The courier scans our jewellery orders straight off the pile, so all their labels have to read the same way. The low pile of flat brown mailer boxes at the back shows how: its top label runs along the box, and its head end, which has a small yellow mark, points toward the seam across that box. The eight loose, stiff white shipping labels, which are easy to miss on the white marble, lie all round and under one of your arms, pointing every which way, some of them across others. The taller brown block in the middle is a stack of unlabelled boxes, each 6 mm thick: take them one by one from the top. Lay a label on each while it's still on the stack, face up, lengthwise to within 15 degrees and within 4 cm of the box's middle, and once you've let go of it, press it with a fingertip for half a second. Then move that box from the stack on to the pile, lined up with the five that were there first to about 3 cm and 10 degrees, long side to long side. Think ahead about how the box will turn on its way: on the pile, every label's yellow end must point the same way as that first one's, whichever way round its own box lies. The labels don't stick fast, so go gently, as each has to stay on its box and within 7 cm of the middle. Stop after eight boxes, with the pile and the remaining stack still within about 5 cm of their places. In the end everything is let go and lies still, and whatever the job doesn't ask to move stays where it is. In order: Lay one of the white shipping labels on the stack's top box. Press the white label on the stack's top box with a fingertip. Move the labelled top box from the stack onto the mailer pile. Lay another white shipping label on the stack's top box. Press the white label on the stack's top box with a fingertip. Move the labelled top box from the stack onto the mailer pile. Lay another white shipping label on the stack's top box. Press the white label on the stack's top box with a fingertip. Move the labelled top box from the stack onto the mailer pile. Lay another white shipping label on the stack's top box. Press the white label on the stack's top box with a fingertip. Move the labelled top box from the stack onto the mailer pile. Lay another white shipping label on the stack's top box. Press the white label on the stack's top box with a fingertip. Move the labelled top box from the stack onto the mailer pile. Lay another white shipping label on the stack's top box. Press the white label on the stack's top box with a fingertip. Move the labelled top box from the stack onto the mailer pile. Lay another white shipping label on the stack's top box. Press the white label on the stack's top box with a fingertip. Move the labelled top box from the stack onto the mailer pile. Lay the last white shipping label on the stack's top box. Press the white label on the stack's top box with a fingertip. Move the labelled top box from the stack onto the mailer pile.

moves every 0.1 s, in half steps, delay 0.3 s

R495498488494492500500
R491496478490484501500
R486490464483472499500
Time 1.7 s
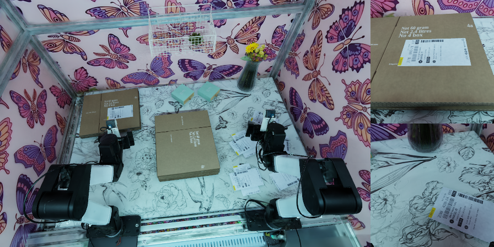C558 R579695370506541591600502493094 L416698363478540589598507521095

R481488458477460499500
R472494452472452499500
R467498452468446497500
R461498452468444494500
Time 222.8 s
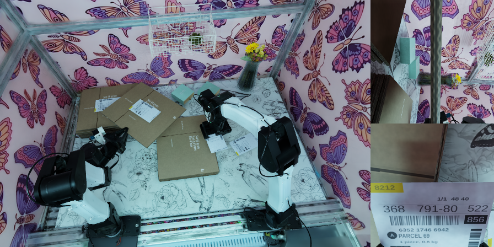C558 R524701356498600501596501527076 L432686360545506589501400507006

R440492485496514498500 L461500514500466500495
R424492488496514498500 L457498518500462500495
R441492483496510498500 L465498513501470499495
R442494478494512497500 L460496515501466499495
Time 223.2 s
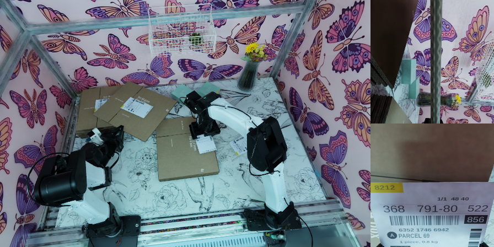C558 R513701356498600501597502523076 L426686363531507595500400507006

R440494479494514497500 L452496519501462499495
R438494483496514498500 L452496519503462500495
R443508479494512497500 L442494526503454500495
R456520475493512495500 L432498530501448499495
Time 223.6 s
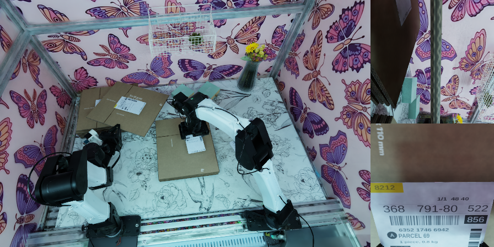C558 R501702356498600501598502519076 L421686365516508598500400508006

R477524481493510495500 L425502534500442500495
R492524483494508497500 L419508533499438499495
R501510486497506497519 L427520524494444497495
R500502489499504499519 L436528518494450497495
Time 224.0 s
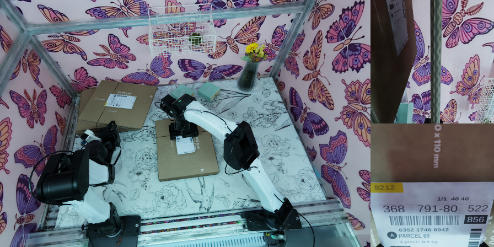C558 R492706355499600500599501515076 L414684369495505600500400505006

R500496492500502500511 L454544507492464497495
R500494492 L472554502492478497495
R500480492 L485554498493488498495
R500464492 L490544498499492499495
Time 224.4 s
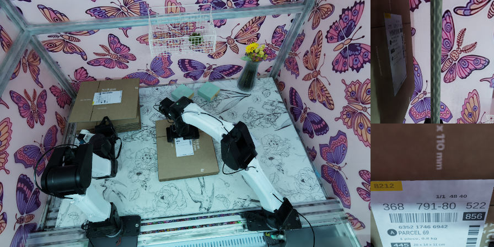C558 R492708354499600499599501513094 L405687373471507595499400507006

R500456492 L494528500501494499495
R497452494 L496516498504496499495
R495462488500500506500 L497508500504496499514
R494474481497500508500 L497510500501496499514
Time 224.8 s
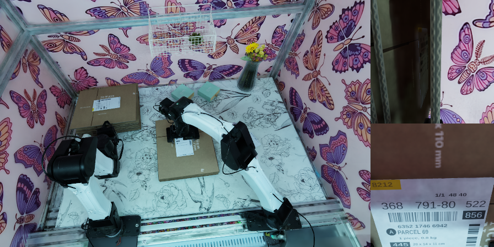C558 R492706354500600499599500512094 L403694373469512594498401512006

R491482476495500513500 L496508501486496497514
R485474475498500518500 L497510503466496493500
R482460486503500521500 L497510506451498491506
R480454496506500519500 L498518504442498490505
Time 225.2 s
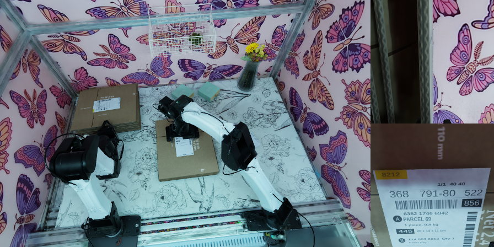C558 R492707351500600496599501512094 L403693373468512594498401512021

R480456502508500514500 L499554496430498488507
R486466502505500512500 L501584486419498485505
R489468500505498509500 L501590472416496485500
R492468500504498507500 L503580462419498485500
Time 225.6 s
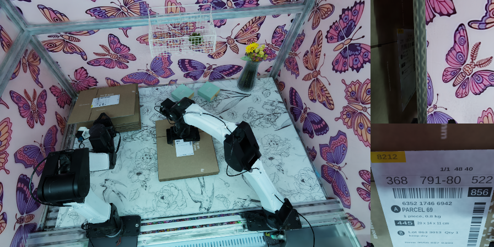C558 R491705350495600496599505512094 L403684377468523592496403523028

R493470498503498506500 L505570446437498490500
R496476498 L507562437455498492500
R497486500 L508556435468498494500
R499492501 L505544449478498496500
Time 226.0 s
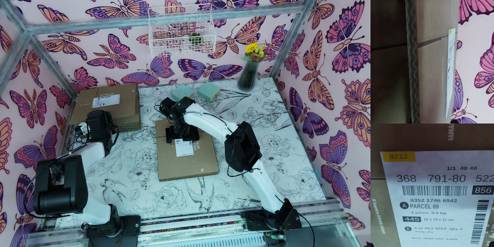C558 R490703350493600497599507512094 L403689377470551581491414551030

R499494501 L505538458483498496500
R499496501 L505536461486498497500
L505536461486498497500
L505532461487498498500
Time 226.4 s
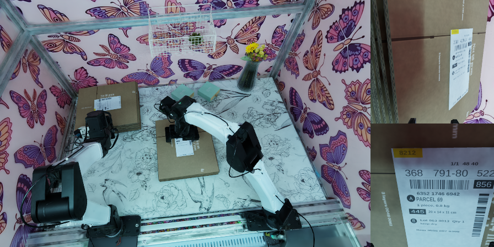C558 R490702350492600498599509512094 L404692371471557577490419557030

L504530463487498498500
L503532465487498498500
L503532470487498498500
L502534476487498498500
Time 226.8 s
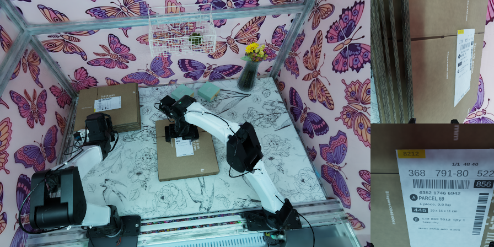C558 R490701350491600498599509512094 L404692368471558576490419558030

L502532479487498498500
L502532479487498498500
L502532479487498498500
L502528482490498498500
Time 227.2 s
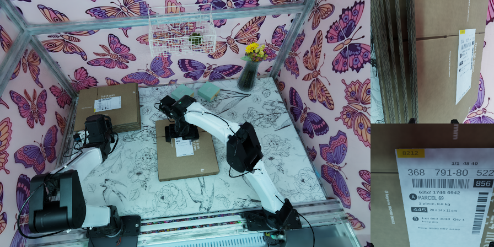C558 R490701350491600498599509512094 L404692367471558576490419558030

L500518489493498498500
L500510494
L499504499
hold
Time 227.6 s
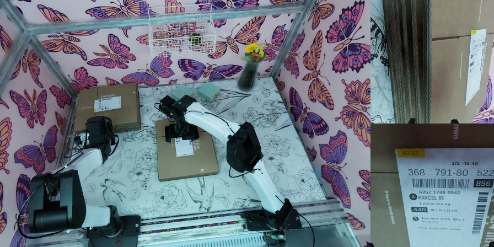C558 R490701350491600498599509512094 L405696364471562573488422561030

hold
hold
R500502500500500500460
R500506500500500500460
R500506500500500500460
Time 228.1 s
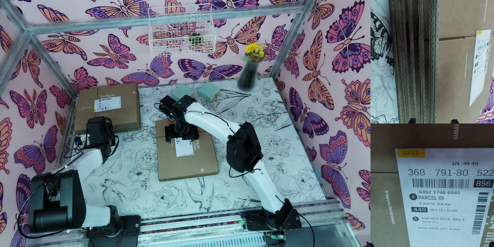C558 R490701350491600498599509512084 L405696364471562573488422562030

R500506500500500500477
R501504499500502500487
R501506499
R501506499
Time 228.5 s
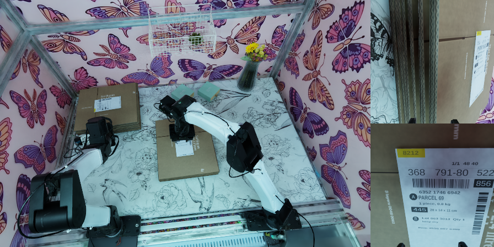C558 R490701350491600498599509512034 L405696364471562573488422561030

hold
hold
R500518500
R500528500
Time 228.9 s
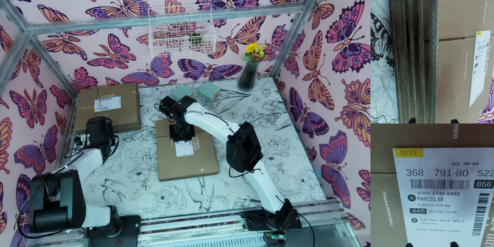C558 R490702350492600498599509512032 L405696364471562573488422562030

R500528500
R496522504
R493518507
R493522507
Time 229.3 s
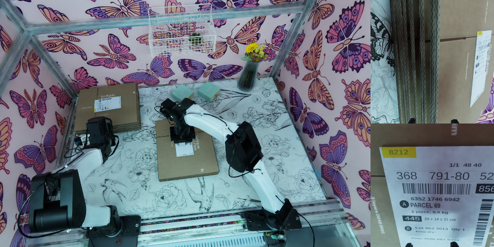C558 R491707349493600496599507512032 L405696364471562573488422562030

R491526505
R491534505
R491542505
R491544505
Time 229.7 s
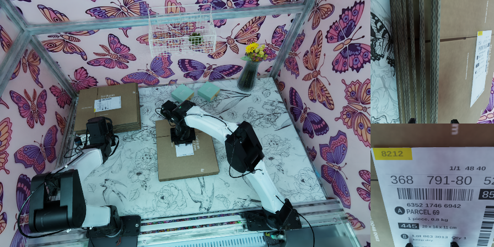C558 R491707349492600497599508512032 L405696364471562573488422562030

R491546505
R491546505
R491548505
R491548505
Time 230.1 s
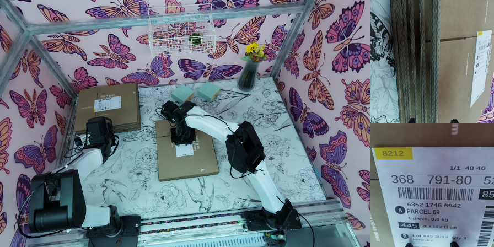C558 R491707349491600498599509512032 L405696364471562573488422562030

R491548505
R491548505
R491550505
R491550505
R491550505
R491550505
R491550505
R491552505
R491552505
R491552505
R500500500500500500500
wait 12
R500488500 L510502496501508499518
R500474500 L520504492506516497518
R501458501500500500467 L536508486510530493510
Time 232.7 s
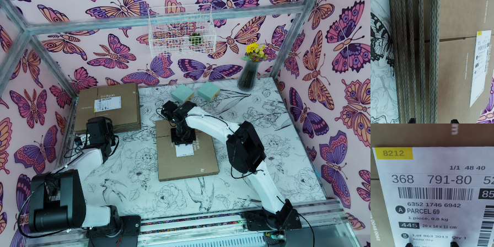C558 R491707349491600499599510512032 L405696364471562573488422562034

R504444502500500500467 L552512477513542491500
R527452503499500499488 L559504478517550489500
R551464502 L560496483522552488500
R571474506497500494500 L564492484522556488500
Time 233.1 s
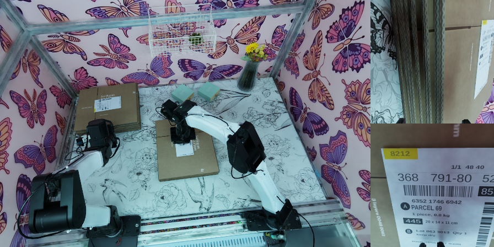C558 R490704350489599500599510512000 L409699362480562576492422562048

R580472511 L566492483523556487500
R580472516 L569490483525558488500
R574476516 L572490480525558488500
R567480517504498502500 L573494479525560488500
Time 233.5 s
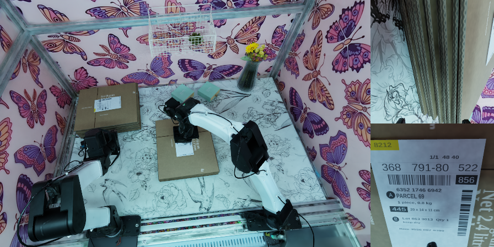C558 R497703350493600497599508512000 L416701359502557582500418557048

R566484518506496500500 L572500475523560487500
R566484518506496500500 L572502472523560487500
R569484519506496500500 L571498470523560487500
R570482520506496500500 L572494469526560487500
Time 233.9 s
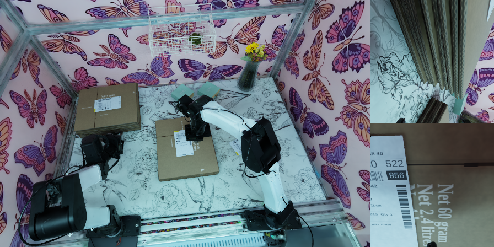C558 R510703351494600496599506511000 L426702356530547583508412547048

R571484519506496500500 L571494468526558487500
R571488519507496499500 L572496463525558485500
R570492517507496499500 L570492463525558485500
R556506517507496499500 L568492462526558487500
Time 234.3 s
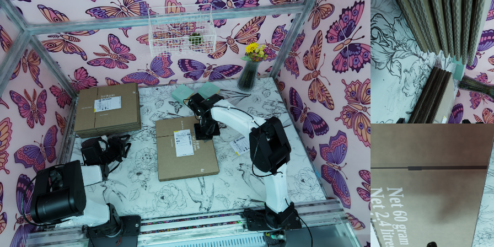C558 R519703352494600495599506511000 L434704353551539577513409539048

R545518516507496499500 L565490462528560486500
R522524512507496499500 L565488465528560486500
R507522513507498499500 L565486465529560484500
R501508513506498500500 L565486462528558486500
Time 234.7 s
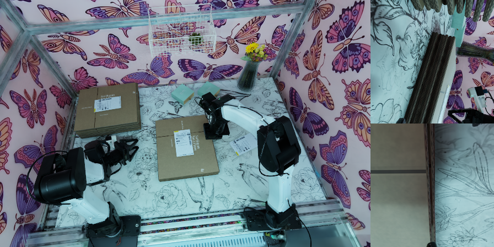C558 R528707353495600495599506511000 L444707349573529562514405527048

R502502511 L563490459525556485500
R505502506 L550490462520546487500
R507502502 L543492464513538488500
R508502500 L538496465506530489500
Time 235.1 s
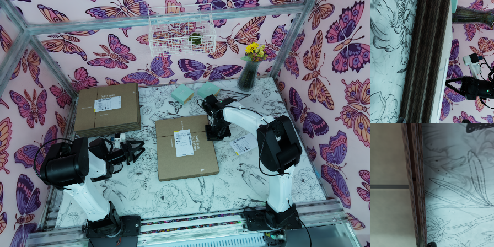C558 R528709354494600498599507512000 L451707347586520547515402514048

R508502500 L535496468503526489500
R508502500 L530498470500522489500
R507502502 L527498476499518490500
R506502500 L525494483502514493500
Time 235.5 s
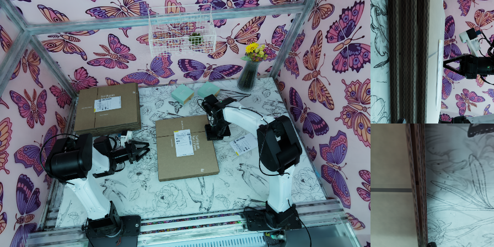C558 R528709355494600498599507512000 L456706345592515536514401505048

L525492485502510493500
L520492487499508493500
L513494485499506493500
L509496483497506494500
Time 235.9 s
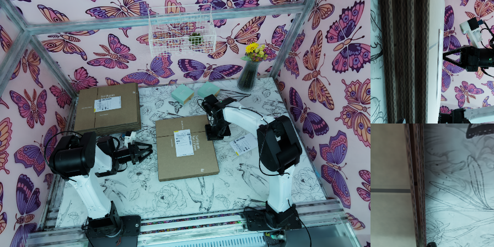C558 R528709355494600498599506513000 L459707344594513532512401504048

L506498483496504496500
L508498482493506495500
L506500480493506495500
L506500483494506497500
